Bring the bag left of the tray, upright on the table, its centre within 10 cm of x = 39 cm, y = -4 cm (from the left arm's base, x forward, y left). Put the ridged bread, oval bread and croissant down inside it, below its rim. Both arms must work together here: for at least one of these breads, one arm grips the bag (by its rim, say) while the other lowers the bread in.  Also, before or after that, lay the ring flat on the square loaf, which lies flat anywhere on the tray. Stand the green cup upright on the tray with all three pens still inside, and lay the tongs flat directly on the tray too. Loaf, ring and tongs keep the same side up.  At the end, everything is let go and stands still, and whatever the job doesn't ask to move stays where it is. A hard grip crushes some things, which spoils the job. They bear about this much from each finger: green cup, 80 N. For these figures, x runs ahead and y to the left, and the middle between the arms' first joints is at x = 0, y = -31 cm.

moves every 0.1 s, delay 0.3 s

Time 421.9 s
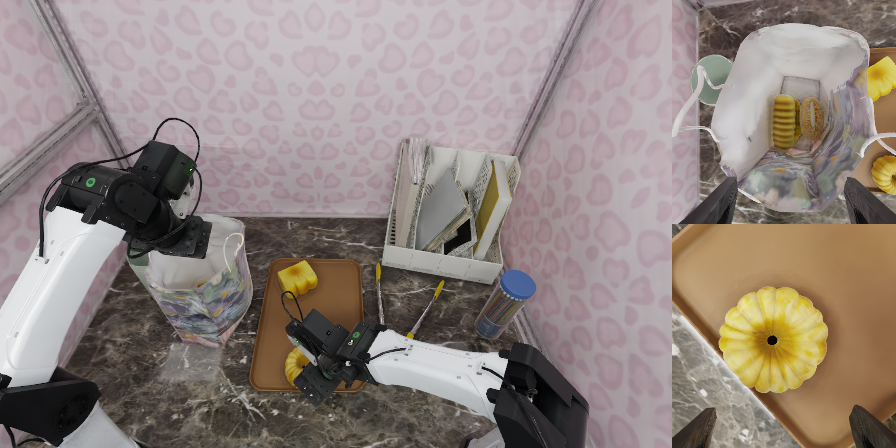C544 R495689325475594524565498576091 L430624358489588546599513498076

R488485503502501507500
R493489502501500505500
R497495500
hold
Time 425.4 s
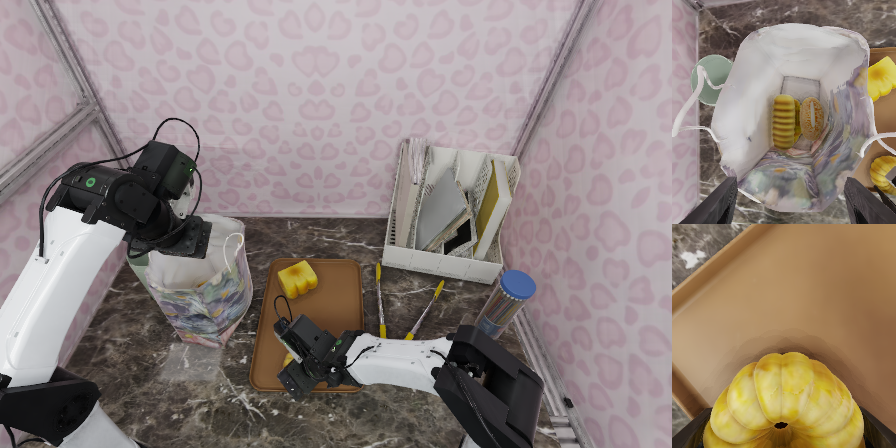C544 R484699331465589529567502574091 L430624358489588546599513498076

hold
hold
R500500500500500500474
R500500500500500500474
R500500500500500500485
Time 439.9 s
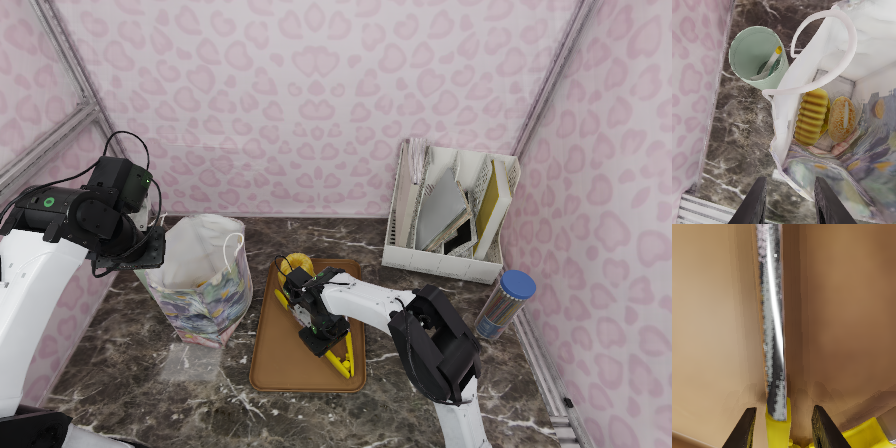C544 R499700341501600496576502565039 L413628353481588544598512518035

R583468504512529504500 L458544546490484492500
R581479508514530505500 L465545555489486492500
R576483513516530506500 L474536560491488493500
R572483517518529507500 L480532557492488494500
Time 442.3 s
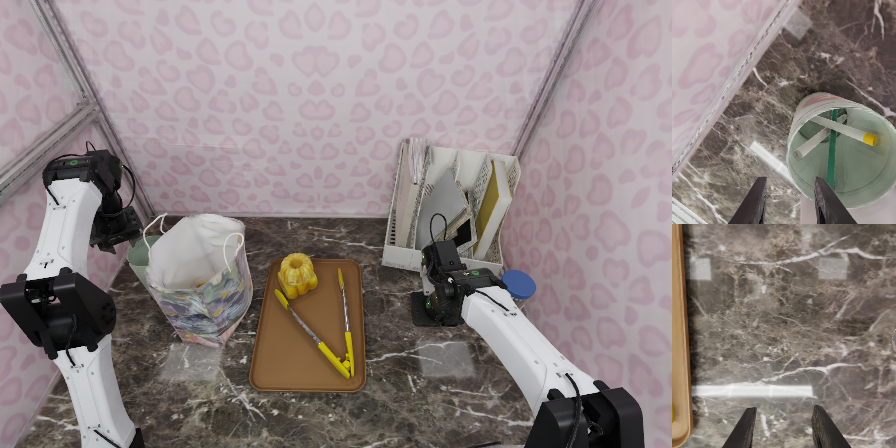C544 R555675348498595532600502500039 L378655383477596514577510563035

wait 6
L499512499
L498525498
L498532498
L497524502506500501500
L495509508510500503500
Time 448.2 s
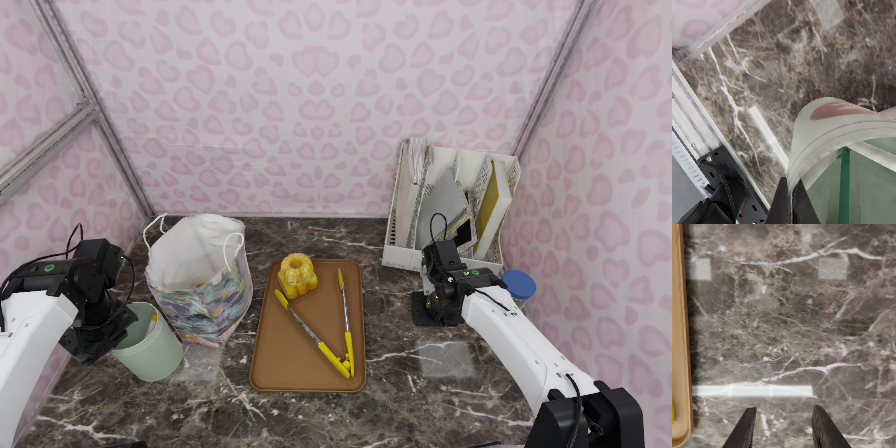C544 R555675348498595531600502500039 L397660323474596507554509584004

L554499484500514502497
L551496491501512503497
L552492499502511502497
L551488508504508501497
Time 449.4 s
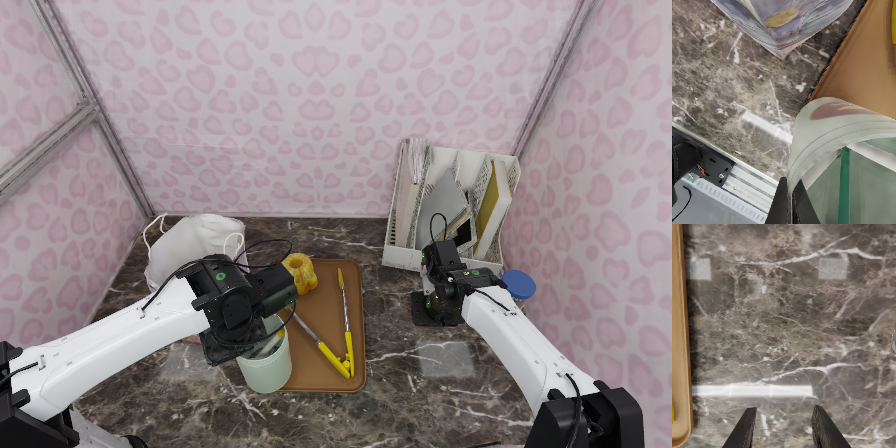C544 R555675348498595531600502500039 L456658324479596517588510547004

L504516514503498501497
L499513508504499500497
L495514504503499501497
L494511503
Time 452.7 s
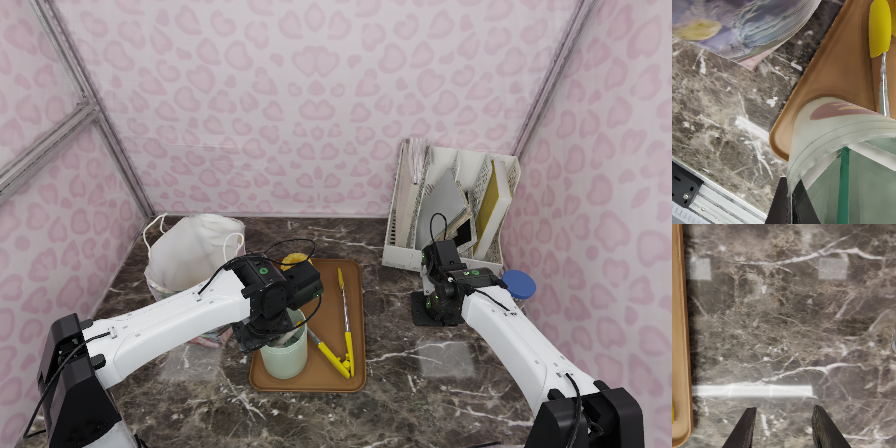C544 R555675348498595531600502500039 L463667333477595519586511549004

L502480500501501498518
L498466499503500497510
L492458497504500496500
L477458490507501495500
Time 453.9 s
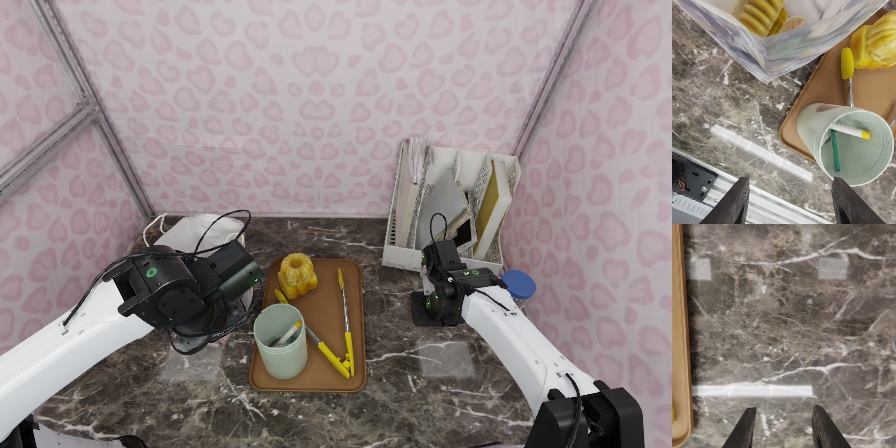C544 R555675348498595531600502500039 L451644328493593535586488550059

L502504506
L502504506
L501504505
L501503503
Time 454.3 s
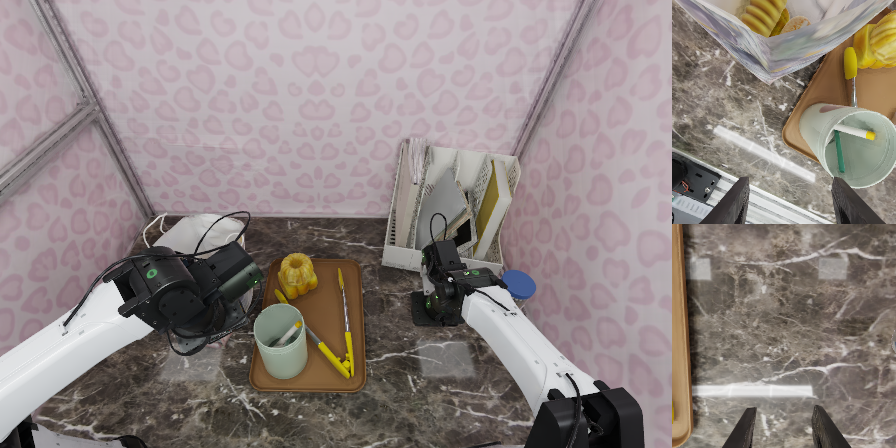C544 R555675348498595531600502500039 L450644328492593534586490549059

L501501502
hold
hold
hold
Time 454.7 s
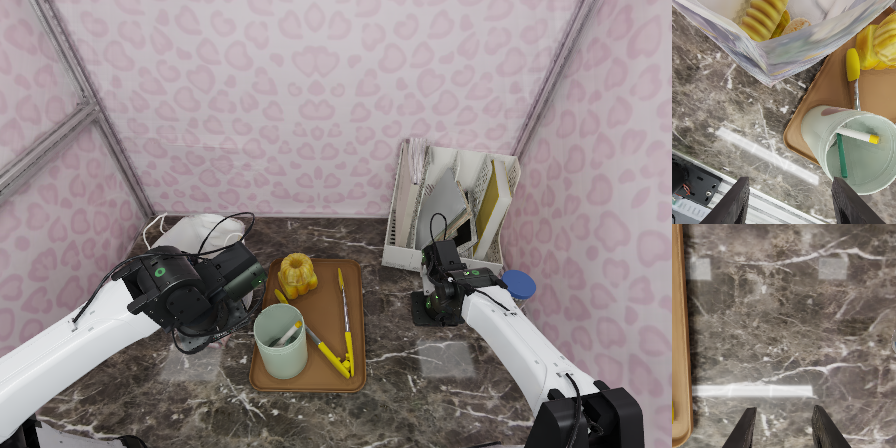C544 R555675348498595531600502500039 L450646329490593534587492549059

hold
hold
hold
hold
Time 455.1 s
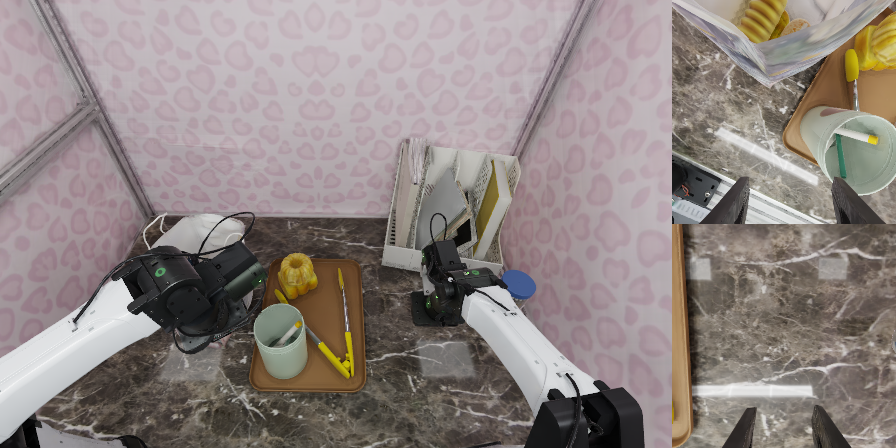C544 R555675348498595531600502500039 L450646329490593535587491549059

hold
hold
hold
hold
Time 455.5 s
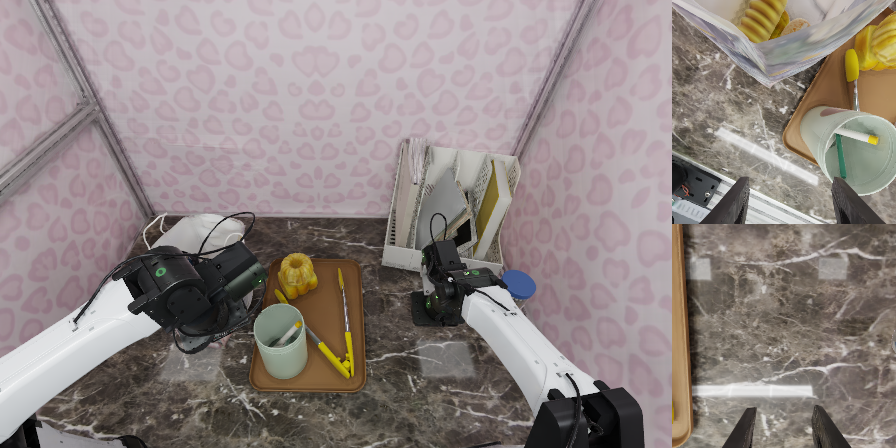C544 R555675348498595531600502500039 L450646329490593535587491549059

hold
hold
hold
hold
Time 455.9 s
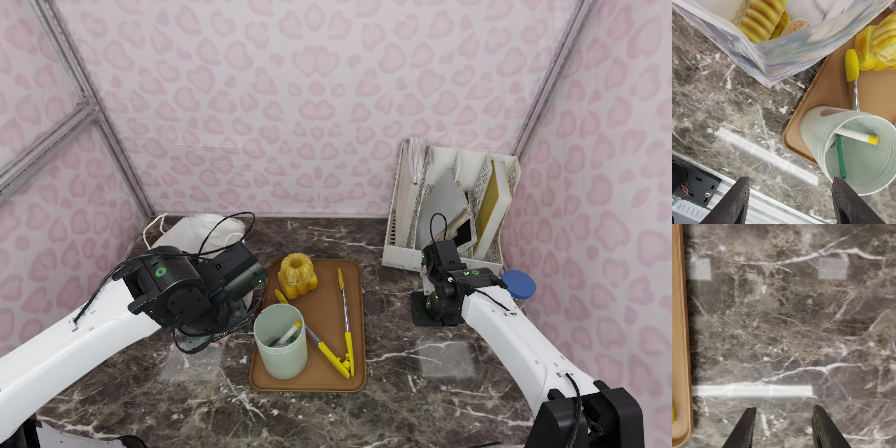C544 R555675348498595531600502500039 L450646329490593535587491549059

done
